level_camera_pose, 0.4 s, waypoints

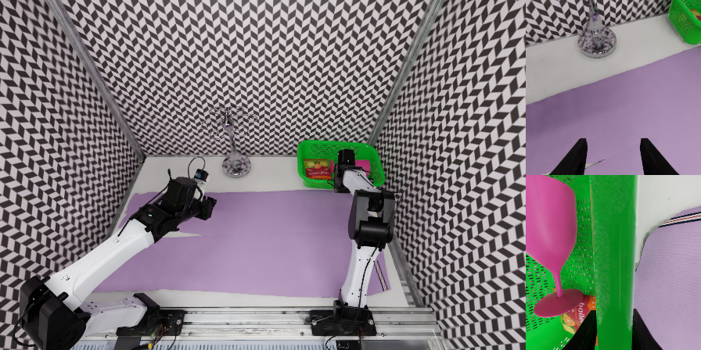R 346 815 630, 25 84 47, -8 51 -86, 33. L -191 668 445, 25 66 71, 94 0 -33, 47. Camera 881, 0 77 64, 100 0 0
R587704408525584547492551414033 L452667361525566571594500467047

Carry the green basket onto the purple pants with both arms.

R586704408525584548492551414000 L452667361525566571594500467045
